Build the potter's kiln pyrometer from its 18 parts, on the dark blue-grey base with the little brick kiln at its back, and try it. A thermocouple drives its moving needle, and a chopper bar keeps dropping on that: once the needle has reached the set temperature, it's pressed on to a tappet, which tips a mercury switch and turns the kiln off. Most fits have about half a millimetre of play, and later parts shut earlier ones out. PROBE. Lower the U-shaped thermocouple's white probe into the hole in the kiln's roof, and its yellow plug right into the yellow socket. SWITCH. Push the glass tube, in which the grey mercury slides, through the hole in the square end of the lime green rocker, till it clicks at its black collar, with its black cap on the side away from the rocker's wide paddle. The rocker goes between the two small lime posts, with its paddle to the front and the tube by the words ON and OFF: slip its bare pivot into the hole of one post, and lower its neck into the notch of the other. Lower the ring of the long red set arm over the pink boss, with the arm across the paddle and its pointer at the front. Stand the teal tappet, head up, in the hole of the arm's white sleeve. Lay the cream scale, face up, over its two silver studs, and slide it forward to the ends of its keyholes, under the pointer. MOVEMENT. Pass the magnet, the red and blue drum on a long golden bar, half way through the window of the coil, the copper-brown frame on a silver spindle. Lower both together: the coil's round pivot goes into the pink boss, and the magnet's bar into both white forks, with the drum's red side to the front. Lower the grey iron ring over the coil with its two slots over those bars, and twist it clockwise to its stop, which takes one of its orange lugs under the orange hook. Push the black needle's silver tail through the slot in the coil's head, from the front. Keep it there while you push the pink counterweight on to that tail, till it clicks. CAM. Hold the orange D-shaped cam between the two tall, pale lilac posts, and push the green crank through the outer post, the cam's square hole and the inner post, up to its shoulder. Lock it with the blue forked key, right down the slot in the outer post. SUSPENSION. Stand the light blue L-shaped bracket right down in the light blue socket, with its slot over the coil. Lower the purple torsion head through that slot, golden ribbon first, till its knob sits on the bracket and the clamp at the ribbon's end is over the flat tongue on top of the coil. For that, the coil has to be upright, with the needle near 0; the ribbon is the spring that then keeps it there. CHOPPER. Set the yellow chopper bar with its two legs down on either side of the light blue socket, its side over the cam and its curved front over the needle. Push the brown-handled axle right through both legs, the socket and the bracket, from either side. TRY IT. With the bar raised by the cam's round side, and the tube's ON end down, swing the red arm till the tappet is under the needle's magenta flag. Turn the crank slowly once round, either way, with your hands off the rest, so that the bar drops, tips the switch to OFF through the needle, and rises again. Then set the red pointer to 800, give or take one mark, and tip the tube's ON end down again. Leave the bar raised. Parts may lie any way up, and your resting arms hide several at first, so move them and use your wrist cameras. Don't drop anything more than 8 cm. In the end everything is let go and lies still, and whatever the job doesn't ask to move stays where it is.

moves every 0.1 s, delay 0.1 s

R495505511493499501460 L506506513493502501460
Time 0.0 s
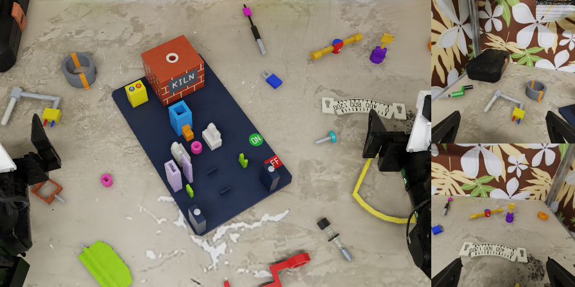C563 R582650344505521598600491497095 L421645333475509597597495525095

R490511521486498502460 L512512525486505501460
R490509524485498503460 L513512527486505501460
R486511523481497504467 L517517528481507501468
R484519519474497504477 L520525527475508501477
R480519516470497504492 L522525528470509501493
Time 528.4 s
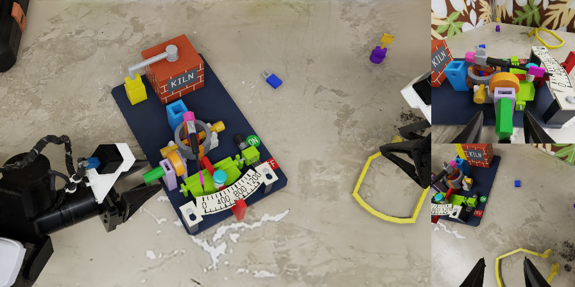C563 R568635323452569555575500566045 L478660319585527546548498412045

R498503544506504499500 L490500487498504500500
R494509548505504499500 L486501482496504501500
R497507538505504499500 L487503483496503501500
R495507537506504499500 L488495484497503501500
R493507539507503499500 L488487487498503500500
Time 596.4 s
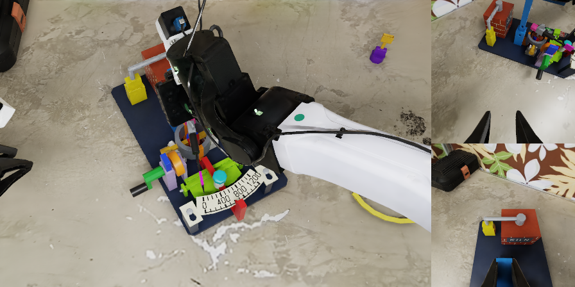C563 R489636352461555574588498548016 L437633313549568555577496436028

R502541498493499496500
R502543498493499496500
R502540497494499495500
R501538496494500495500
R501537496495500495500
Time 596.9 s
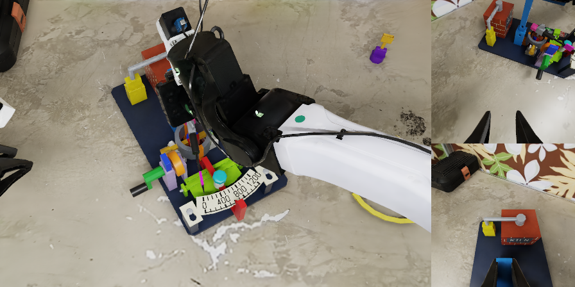C563 R489636352460554574588498548016 L437633313549568555577496436028

R501536496495499495500
R501537496494499495500
R501537496494499495500
R501537496494499495500
R501537496494499495500
R501537496494499495500
R501537496494499495500
R501537496494499495500
R501534496494500495500
R500531497494500495500
R500528497494500495500
R500525498494500495500
R500522498494500496500
R499519498495501496500
R499517499495501496500
R499514499495501496500
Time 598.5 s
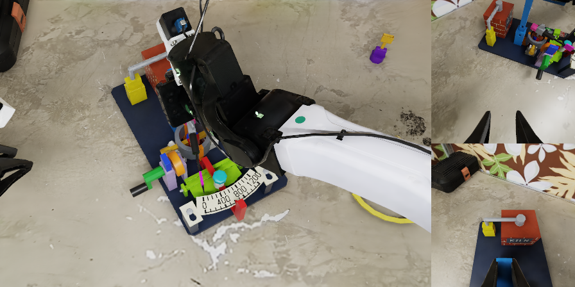C563 R489636352460553575588498548016 L437633313549568555577496436028

R499511499495501497500
R499508500496502497500
R499511498494501496500
R500513496493500495500
R500516494492499494500
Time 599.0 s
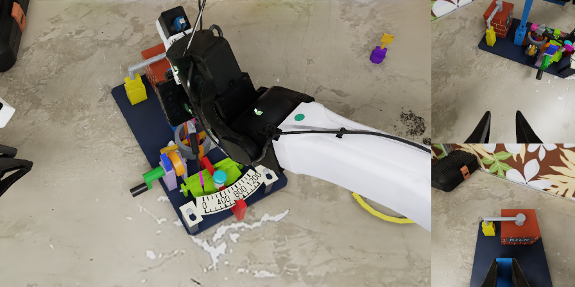C563 R489636352461555574588498548016 L437633313549568555577496436028

R500516494493499495500
R500519493493499495500
R500521493493499495500
R501524492492499494500
R501525492492499494500
R500528493493499495500
R499530494494499496500
R499531494494499496500
R499533494494499496500
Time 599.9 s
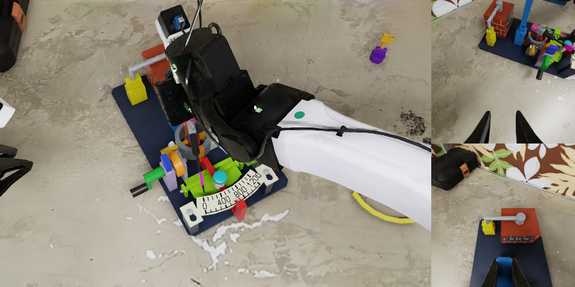C563 R489636352462556573588498548016 L437633313549568555577496436028

R499537494493498496500
R499538493493498495500
R500540493492498495500
R501542493492498494500
R501544492491498494500
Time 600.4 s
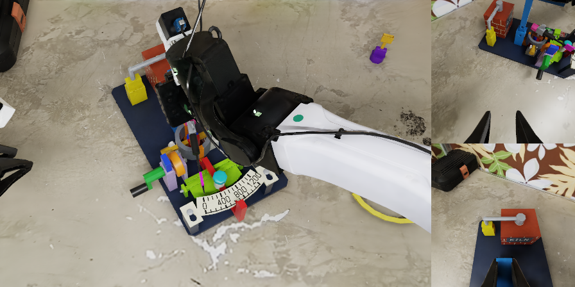C563 R489636352461555574588498547016 L437633313549568555577496436028

R501544492491498494500
R502541493492499494500
R503537493493499493500
R503535493493499493500
R503536493493499493500
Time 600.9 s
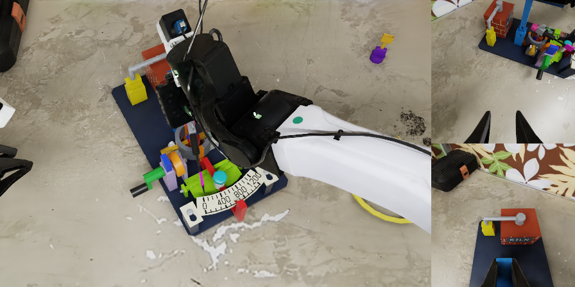C563 R489637352461554575588498547016 L437633313549568555577496436028

R503536494493499493500
R503536494493499493500
R503536494493499493500
R503536494493499493500
R503535494492499494500
R504535494492500494500
R504535494492500494500
R503531495493499495500
R502527495493499495500
R501523496494499496500
R501520496494499497500
R500516497494499498500
R499512498495499498500
R499508498495499499500
R498505499496499500500
R500508497494499498500
R502512495492499496500
R504515493490499494500
R504516492490499493500
R504518492489499493500
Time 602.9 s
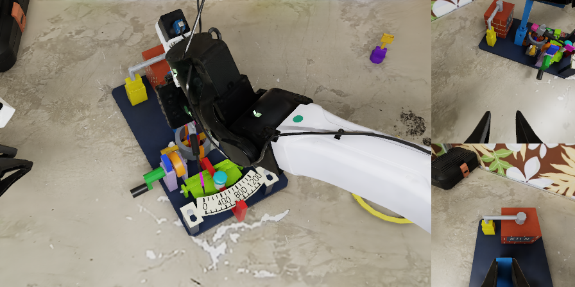C563 R489637351462556573588497548016 L437633313549568555577496436028

R505520491489499493500
R504524492491499494500
R504528493492499495500
R503529493493499495500
R504532493493499495500
R504536493492499495500
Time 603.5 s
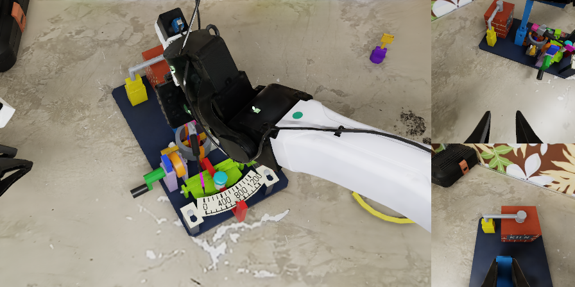C563 R489637351462558573588497548016 L437633313549568555577496436028

R504538492492499495500
R504540492491499494500
R505542492491499494500
R506537491492499493500
R506533491493499493500
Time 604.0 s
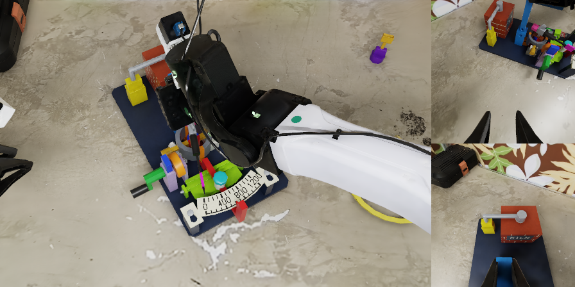C563 R489638351462556573588497548016 L437633313549568555577496436028

R506532491492499493500
R506531491492499493500
R506531491492499492500
R505530491492499492500
R506530491492499492500
R505530491492499492500
R505530491492499492500
R505528492492499493500
R505528492492499493500
R501506499498500498500
R497485506504501503500
R497486506504501503500
R497486506504501503500
R498492506503501503500
R498497506503501503500
R497499506503501503500
R498501506503501502500
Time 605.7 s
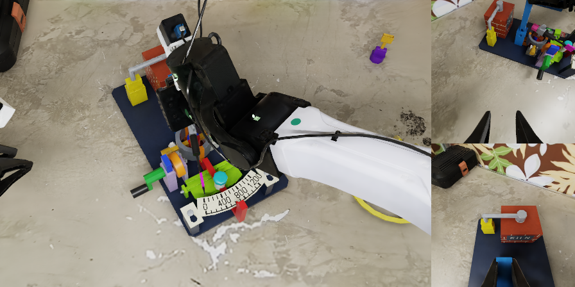C563 R489639351462556574588498547016 L437633313549568555577496436028

R498503506503500502500
R497504505503500502500
R498507505
R498509505
R499511504500501501500
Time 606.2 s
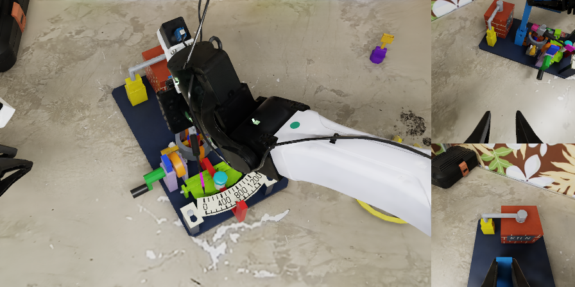C563 R489640351461554574588497548016 L437633313549568555577496436028

R500514503499501500500
R500516501498501499500
R501519499497501498500
R501519500497501499500
R501518500497501499500
R501518500497501499500
R501518500497501499500
R501518500497501499500
R501518500497501499500
R501518500497501499500
R501518500497501498500
R501518500497501499500
R500500502501501501500
R499482505504501503500
R501485505500501502500
R501489505496501500500
R501489504494501499500
R501489504493501499500
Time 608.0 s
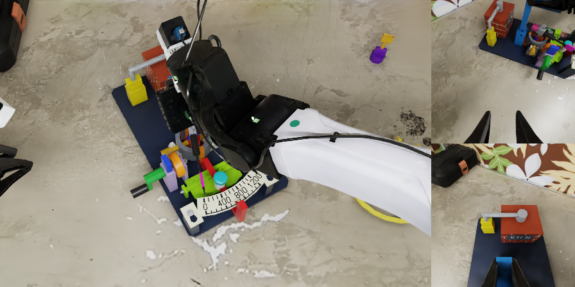C563 R489640351462557573588497548016 L437633313549568555577496436028

R502490504493501499500
R501490504493501498500
R501490504493501498500
R502490504492501498500
R501489505493501499500
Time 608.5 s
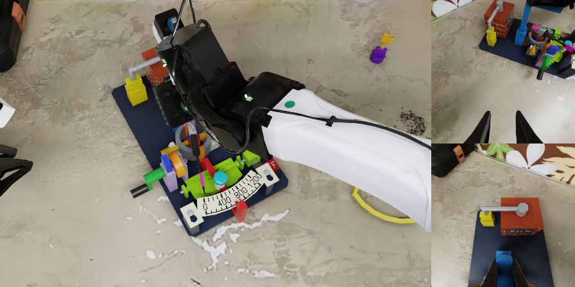C563 R489640351466565568588497548016 L437633313549568555577496436028

R501489505493501499500
R500488506496501500500
R499488508
R498491509501501503500
R498495509502501504500
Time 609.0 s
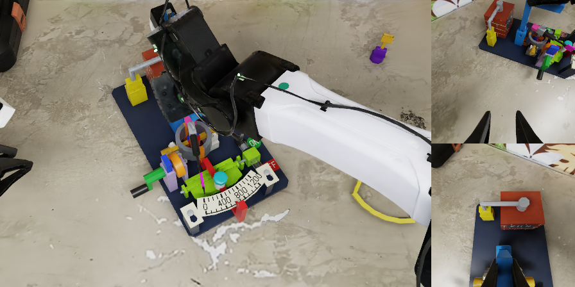C563 R489640351469573561588497548016 L437633313549568555577496436028

R498498509502501504500
R498501508502501504500
R498504507501500503500
R499506505500500502500
R499506503499500501500
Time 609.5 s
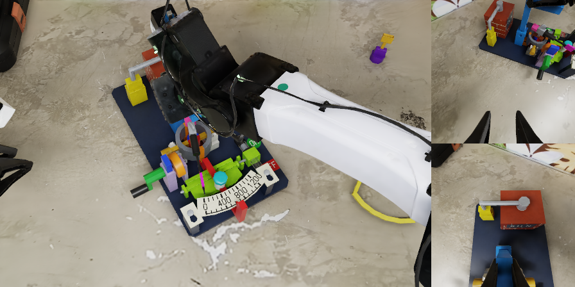C563 R489641351469573561588497548016 L437633313549568555577496436028

R500507502499500500500
R500510501498499499500
R500510500
R500510500
R500509501
R500508501
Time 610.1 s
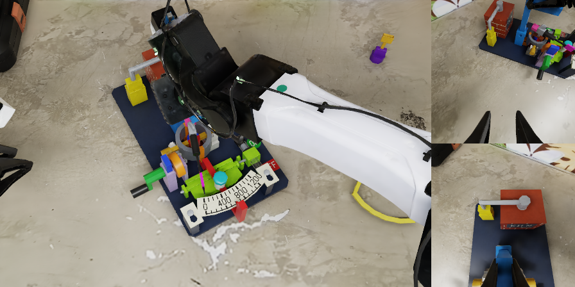C563 R489642351469573561588497548016 L437633313549568555577496436028

R500507501
R500507501
R500507501
R500507501
R500506501
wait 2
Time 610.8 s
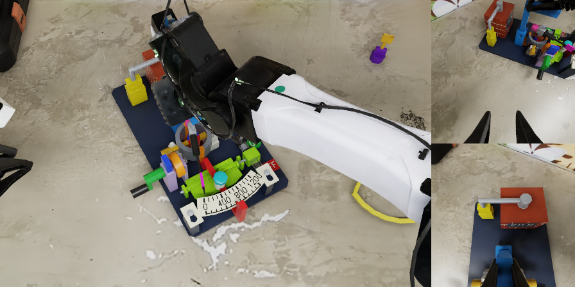C563 R489643351469573561588497548016 L437633313549568555577496436028

R498489505503501501523
R497476510506501503523
R502466502506502504514
R504448495508503506500
R508424486510503508500
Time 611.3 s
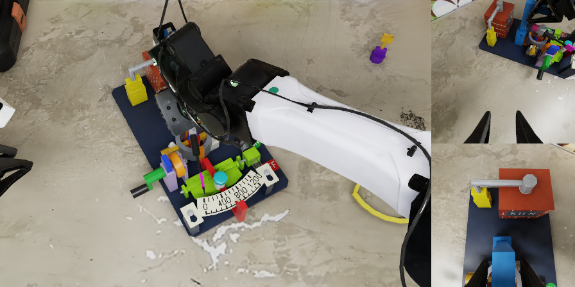C563 R491649348474579556587495549038 L437633313549568555577496436028

R505422490512502509500
R501425499514503511500
R504418497514503511500
R512428512511506510500
R519428525510509511500
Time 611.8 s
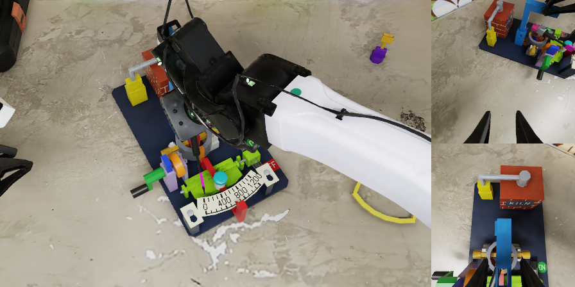C563 R495641341476581553587493550038 L437633313549568555577496436028

R513429529512508513500
R511436528512508512500
R514452528510508510500
R518461533510509509500
R522468540509510509500
